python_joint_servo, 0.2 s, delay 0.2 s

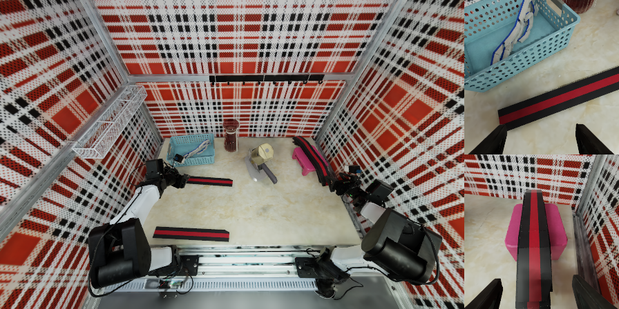R joints -41 85 36 18 -49 -25, 360 -446 142, 92 20 -34, 21 -98 0, 72. L joints 13 80 47 -15 22 30, 374 326 130, 69 -23 -69, -39 -92 -9, 69. Camera -43 58 798, 64 1 -77, 1 -100 0
right.servo_j([-0.708, 1.491, 0.631, 0.312, -0.854, -0.440])
right.gripper.move(0.072)
left.servo_j([0.226, 1.403, 0.822, -0.257, 0.388, 0.518])
left.gripper.move(0.069)

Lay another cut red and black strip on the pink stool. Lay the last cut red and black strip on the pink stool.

right.servo_j([-0.680, 1.249, 0.583, -0.011, -0.871, -0.549])
left.servo_j([0.223, 1.531, 0.943, -0.401, 0.494, 0.778])
left.gripper.move(0.070)
